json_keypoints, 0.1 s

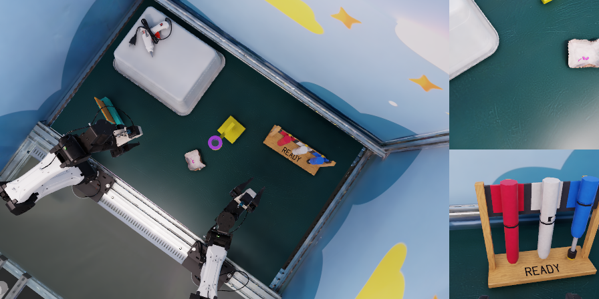R 351 -257 207, 99 -12 -13, -12 -99 1, 50. L 232 193 225, 51 -37 -78, -57 -82 1, 47. Camera 313 -144 1471, 6 4 -100, 58 -81 0
{"right": {"points": [232.8, -243.1, 222.4, 355.0, -222.7, 206.9, 346.9, -291.8, 207.8]}, "left": {"points": [171.3, 237.1, 318.8, 213.0, 165.8, 225.6, 251.5, 220.4, 224.9]}}

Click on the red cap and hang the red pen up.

{"right": {"points": [229.6, -244.2, 219.6, 351.8, -225.9, 200.7, 342.3, -294.8, 201.1]}, "left": {"points": [171.0, 236.9, 318.8, 212.6, 165.3, 225.6, 251.3, 220.4, 224.9]}}
